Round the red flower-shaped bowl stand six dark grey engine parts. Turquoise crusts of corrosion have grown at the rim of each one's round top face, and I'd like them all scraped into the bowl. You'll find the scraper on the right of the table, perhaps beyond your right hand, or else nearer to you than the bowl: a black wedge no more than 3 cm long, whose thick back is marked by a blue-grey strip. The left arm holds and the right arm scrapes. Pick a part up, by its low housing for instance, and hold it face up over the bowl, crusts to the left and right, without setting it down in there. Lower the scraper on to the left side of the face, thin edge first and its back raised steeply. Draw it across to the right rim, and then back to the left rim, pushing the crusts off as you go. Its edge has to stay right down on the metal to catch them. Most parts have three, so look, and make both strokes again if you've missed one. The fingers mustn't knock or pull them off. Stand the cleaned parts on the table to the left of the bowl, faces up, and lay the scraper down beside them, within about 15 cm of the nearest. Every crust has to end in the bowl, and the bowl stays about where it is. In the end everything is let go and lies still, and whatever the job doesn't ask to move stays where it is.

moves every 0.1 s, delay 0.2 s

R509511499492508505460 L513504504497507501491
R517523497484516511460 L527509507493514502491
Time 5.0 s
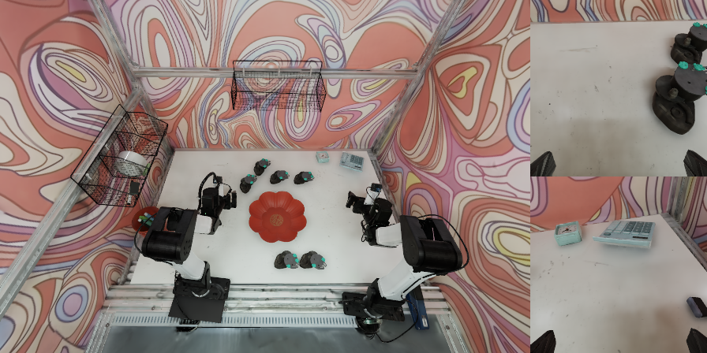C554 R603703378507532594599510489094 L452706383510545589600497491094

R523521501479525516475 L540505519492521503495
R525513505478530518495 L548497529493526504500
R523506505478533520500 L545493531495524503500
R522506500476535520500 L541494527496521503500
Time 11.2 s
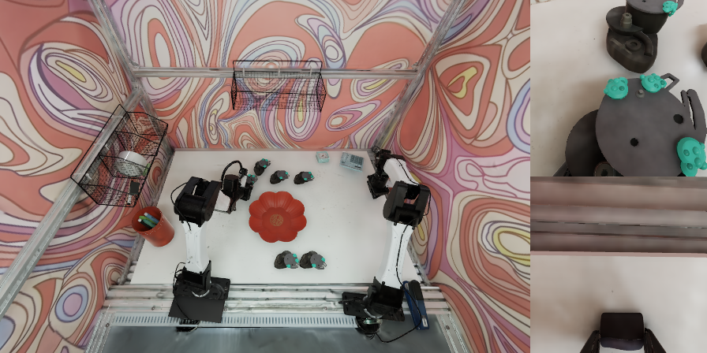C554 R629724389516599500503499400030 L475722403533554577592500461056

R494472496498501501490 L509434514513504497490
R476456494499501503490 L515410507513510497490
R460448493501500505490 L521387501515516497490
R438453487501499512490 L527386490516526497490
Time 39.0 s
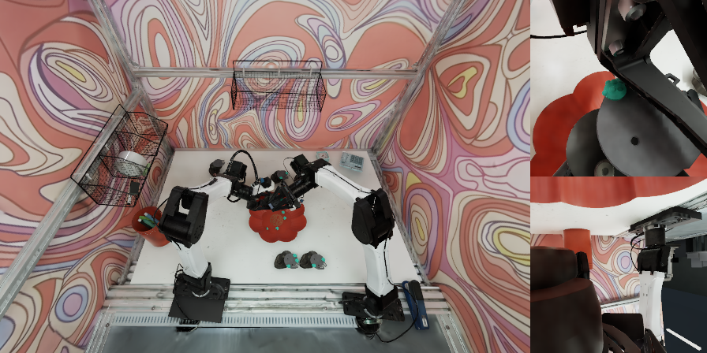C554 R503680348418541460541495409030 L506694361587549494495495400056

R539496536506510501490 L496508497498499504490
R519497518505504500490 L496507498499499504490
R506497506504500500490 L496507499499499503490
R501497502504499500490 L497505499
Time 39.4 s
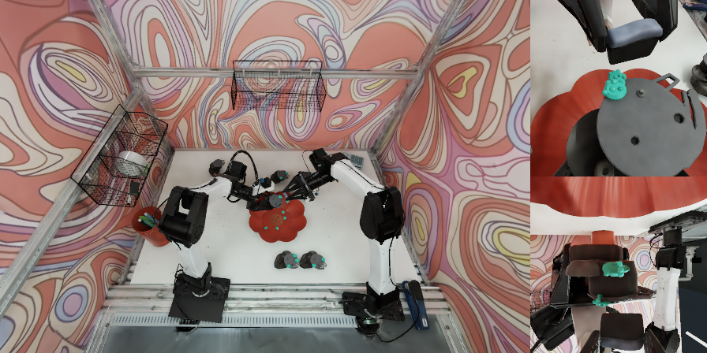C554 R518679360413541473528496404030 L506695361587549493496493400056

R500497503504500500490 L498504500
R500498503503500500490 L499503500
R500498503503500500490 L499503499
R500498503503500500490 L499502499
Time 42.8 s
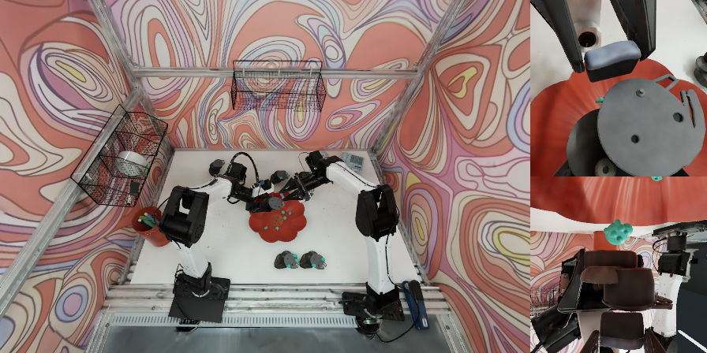C554 R516684363412539473529500404030 L505697360585552493497493400056

R476469482504494501490 L499498502
R474492473500493500490 L499499502
R476508474498494499490 L499499502
R486519484497497498490
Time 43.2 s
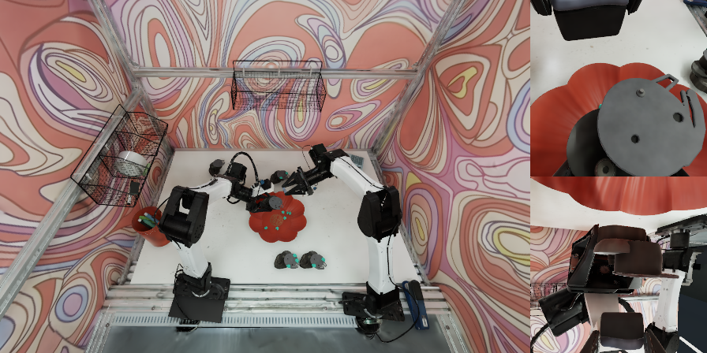C554 R515676362413541474531504405030 L505696360586551493496492400056

R492524492
R493525496498499499490
R492529494497499498490
R486522492497497498490
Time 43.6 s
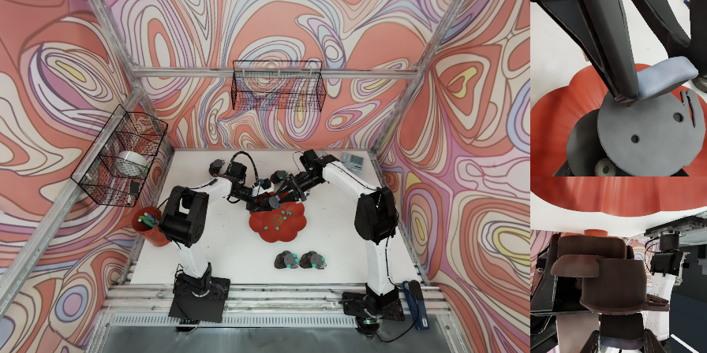C554 R509681357415542469535502406030 L505696360586551493496493400056

R482521489496496498490
R479519487496496497490 L502497501
R478518488495496497490 L503497501
R488507482495497496490 L503496501
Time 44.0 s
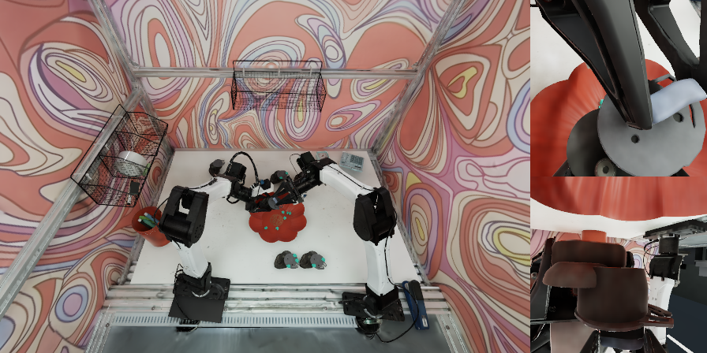C554 R506683355415541467538504407030 L504697360585553493497492400056

R499496476494498496490 L503496500
R504487479495500496490 L503496500
R505478482496500496490 L502497500
R507474491498501498490
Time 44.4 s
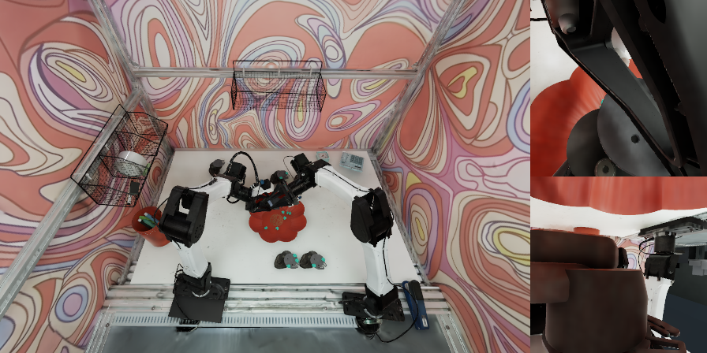C554 R502682351416541464541503409030 L504697361585552494497493400056

R510476498
R527489517499506499490
R542501535499511499490 L499502499
R545509538498512499490 L499501499
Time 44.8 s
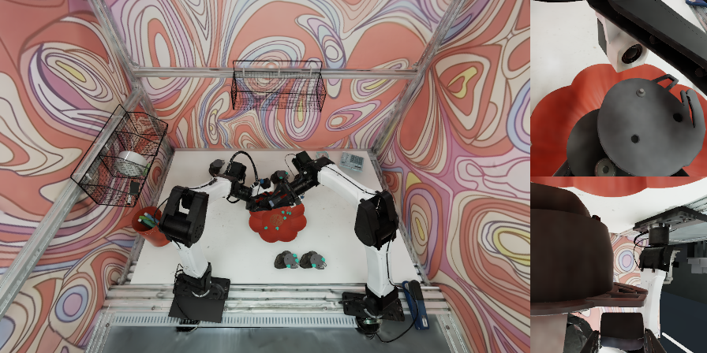C554 R504676349417542464541502409030 L505696361586551494497493400056

R538511530498510499490 L499501499
R518510512498504499490 L499502499
R504510500497500499490 L499502499
R499510497496499499490 L499502499
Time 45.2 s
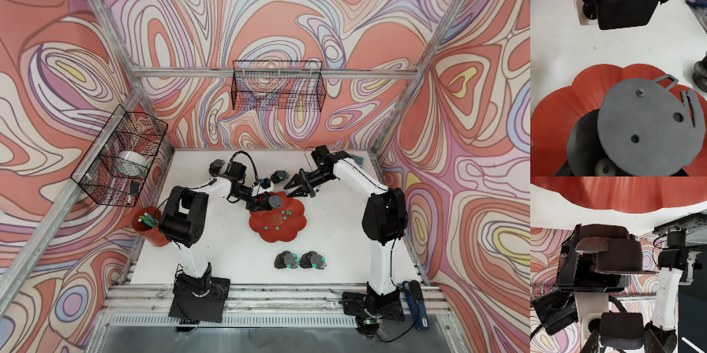C554 R518676361412542476528503404030 L505696361586551494497493400056

R499510497496499499490 L499503499
R499509497496499499490 L499502500
R499510498496499499490 L499502500
R499509498496499499490 L499502500
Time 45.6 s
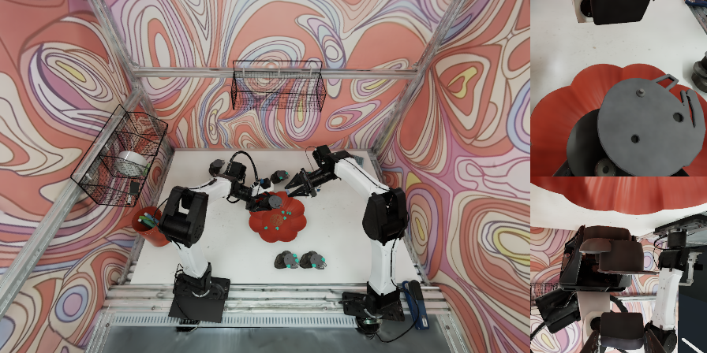C554 R519676361412542476528504404030 L505696361586551494497493400056

R499506498 L499502501
L499502501
R499498500
R499497500
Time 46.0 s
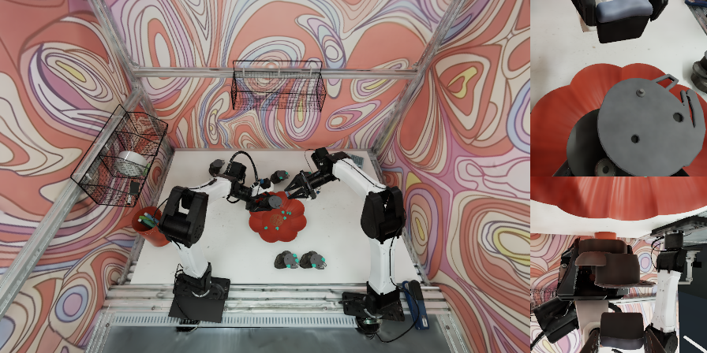C554 R519679361413542474529500404030 L505696361586551493497493400056

R500497501
R500498501
R500498501
hold
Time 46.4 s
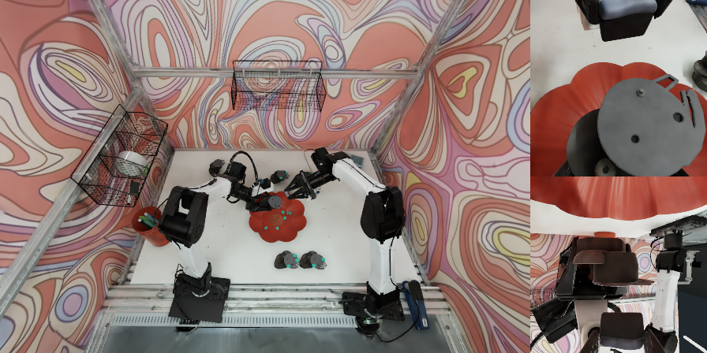C554 R519678360413542474529500404030 L505696361586551494497493400056

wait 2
L490502511501496500490
L480503522502493500490
L464506538503484500490
L452509551503477501490
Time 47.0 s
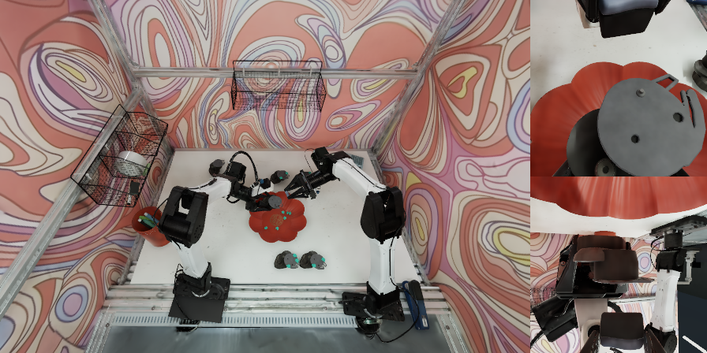C554 R519678361413542474529500404030 L505696361586551494497493400056

L446513556503472501490
L446516555502469501490
L447518552501467500490
L446520551501465499490
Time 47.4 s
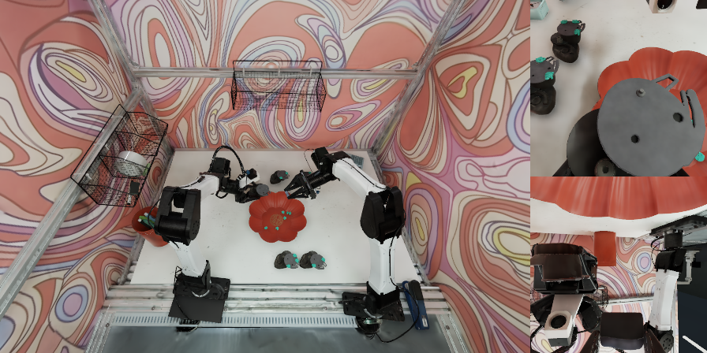C554 R519678361413542474529500404030 L489696377584551517521499402056

L445520552502465499490
L443520554504465499490
L445525552505468499490
L446531549505470499490
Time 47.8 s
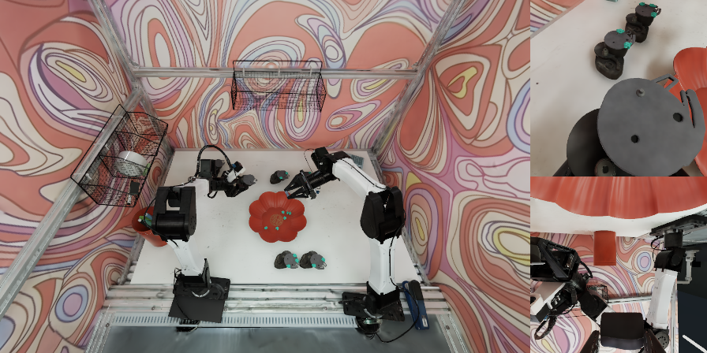C554 R518678361413542474529500404030 L473700391574551544551500414056

L458535537504477500490
L468536527503482500490
L480528518504489500490
L486521513504492500490
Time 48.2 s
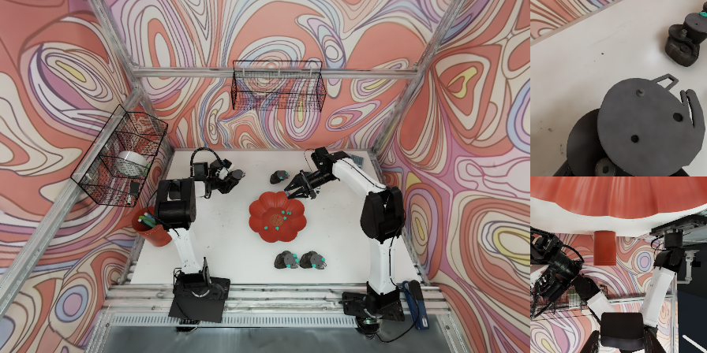C554 R518678361413542474529500404030 L460710403561551561571499430056

L490519508503495500490
L492520504502496500490
L495520500500497499490
L497519496498498498490
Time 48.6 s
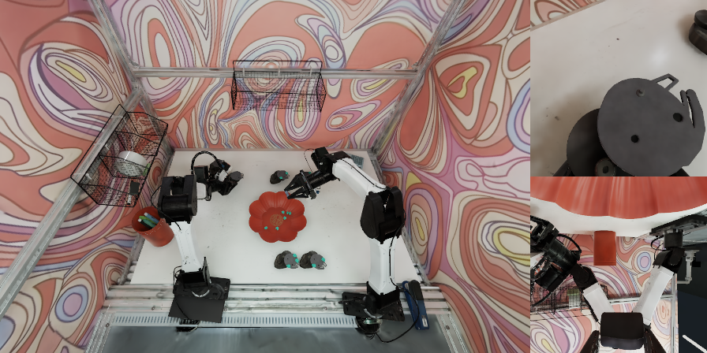C554 R518678361413542474529500404030 L458716406558551563574499433056

L497514496
L496509498
L497509498
L497508498
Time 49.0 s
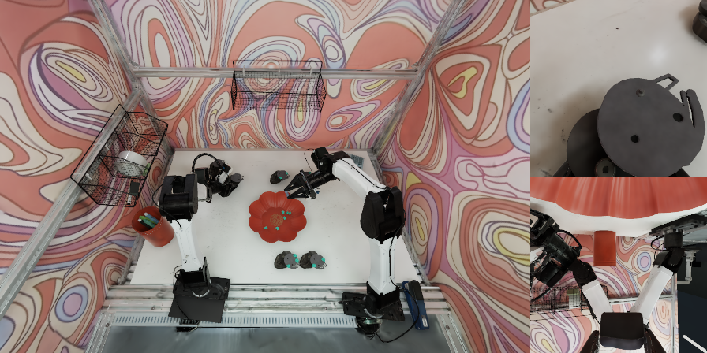C554 R518678361413542474529500404030 L458720405558552562574497433056

L497509498
L497508498
L497507499
L498502501
L499500502
hold
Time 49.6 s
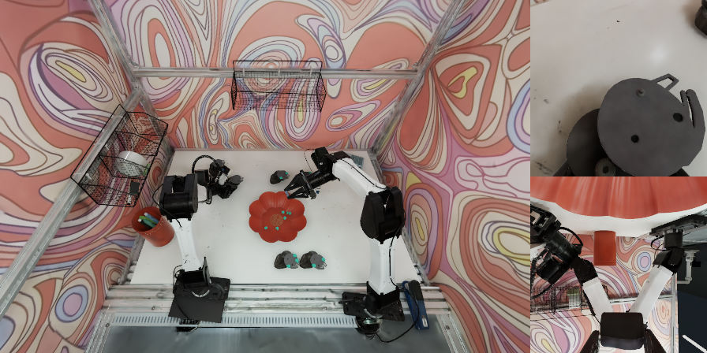C554 R518678361413542474529500404030 L457722404558552563575496434056

hold
hold
hold
L500500500500500501530
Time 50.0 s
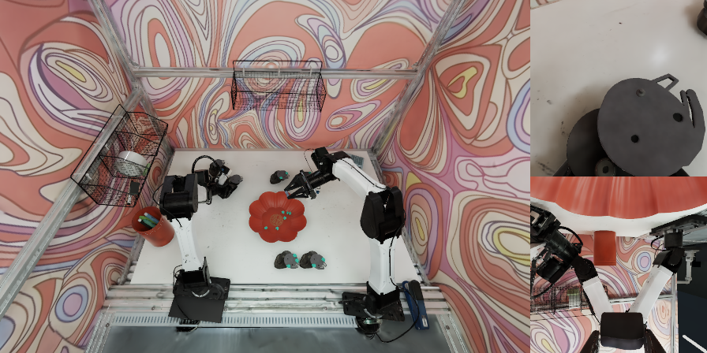C554 R518678361413542474529500404030 L457722405558552563575496434056

L500500500500500501530
L497492488496501500526
L494488473491502499500
L488462470492502500500
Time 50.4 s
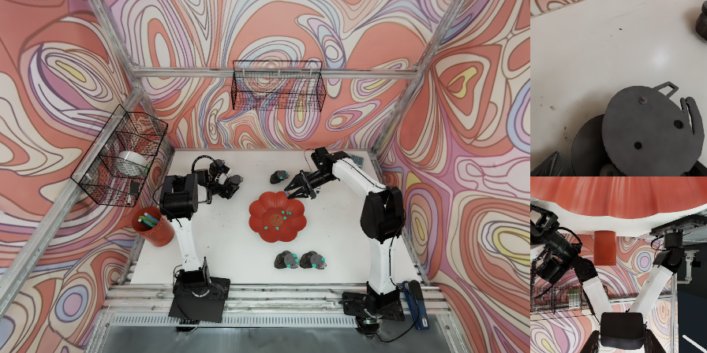C554 R518678361413542474529500404030 L457721406558550564575497434084

L484439473495503501500
L510440486497508502500
L537451497497514503500
L564480503494519503500
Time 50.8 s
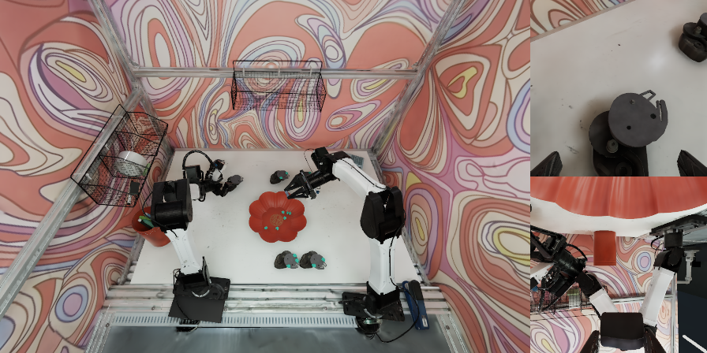C554 R518678361413542474529500404030 L452705402559549564575498433085

L579503502491521503500
L579520504490520503500
L575532507490519504500
L571537510491517505500
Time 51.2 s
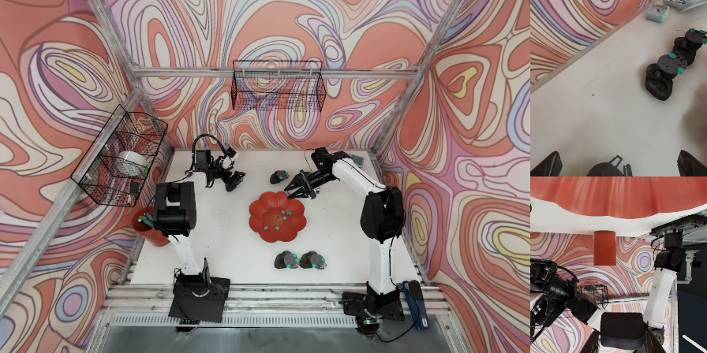C554 R518678361413542474529500404030 L472692405570547554560503420085

L570535512493516505500
L560532509495512505500
L550531506495509505500
L527525501495504505500
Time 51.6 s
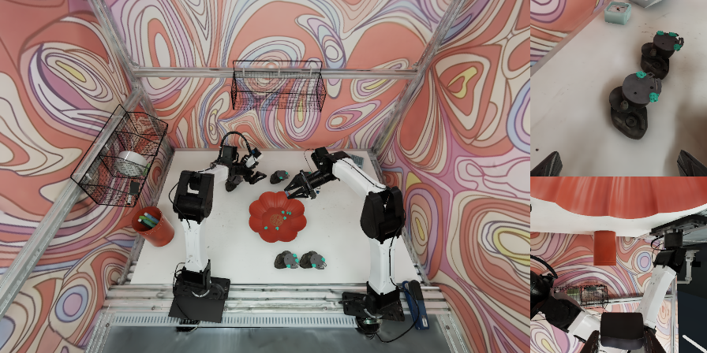C554 R518678361413542474529500404030 L497700410579549537542501409085

L510518501495501505500
L499513499495498505500
L496512499496498505500
L496513499495498505500
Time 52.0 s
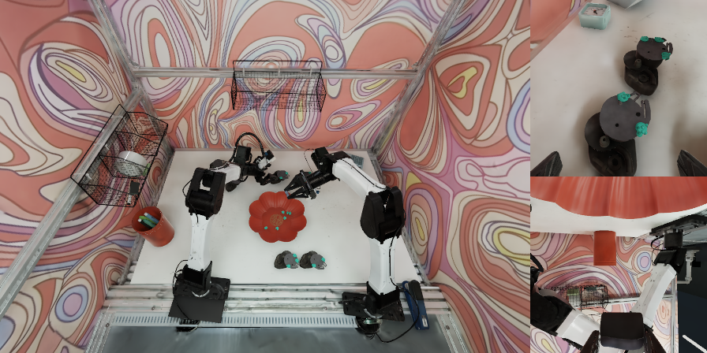C554 R518678361413542474529500404030 L508704410582549530535500406085

L496513499495498505500
L497512498496498504500
L497511497497499503500
L499508497497500502500
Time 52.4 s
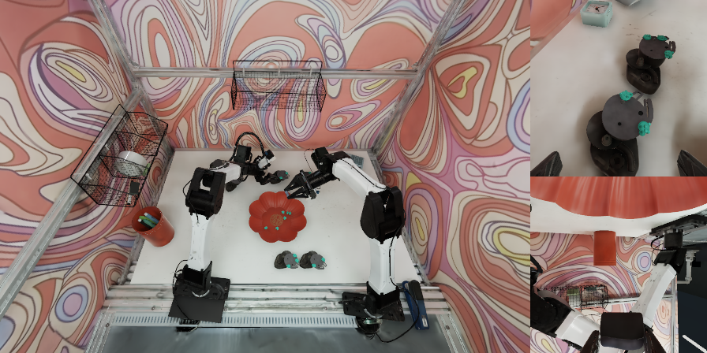C554 R518678361413542474529500404030 L508705411580551531536500407085

L500506497
L500504498
hold
L501496501
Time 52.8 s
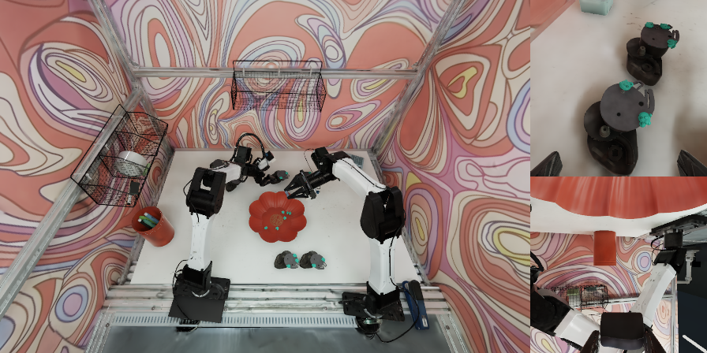C554 R518678361413542474529500404030 L507708410579554529537498407085

L501496501
L501496501
L501497501
L501497501
L501497501
L501498500
L501498500
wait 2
L504505504502499499509
L508512508503497499509
L513525508502497499505
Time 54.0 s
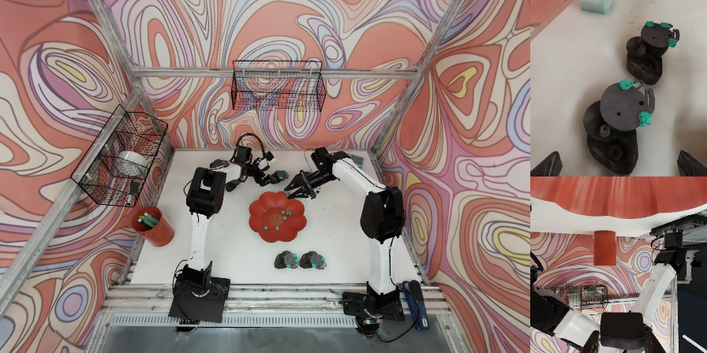C554 R518678361413542474529500404030 L507707410579554530536498407087

L517539506499496500500
L517541504497497501500
L515536504497497501500
L510524505498497501500
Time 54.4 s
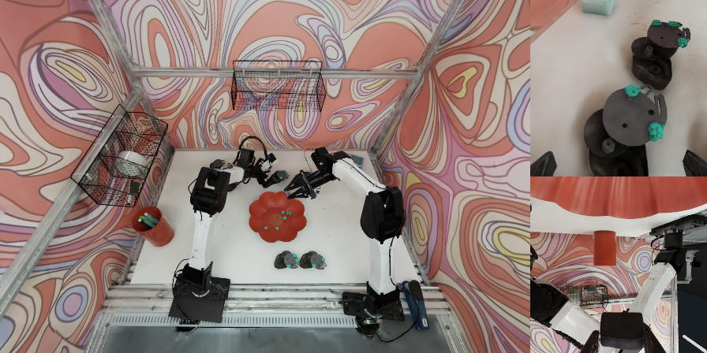C554 R518678361413542474529500404030 L511713412579552531537500407093

L507513508500497500500
L504505508501497500500
L502503506501497500500
L501504504
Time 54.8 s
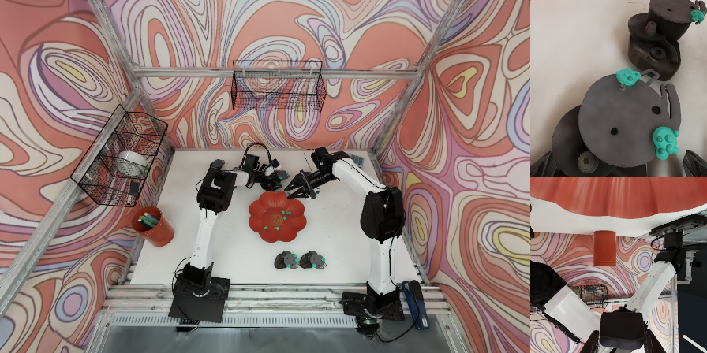C554 R518678361413542474529500404030 L514721412579554530537498407093

L501505503
L501505502
L501505501
L501505501
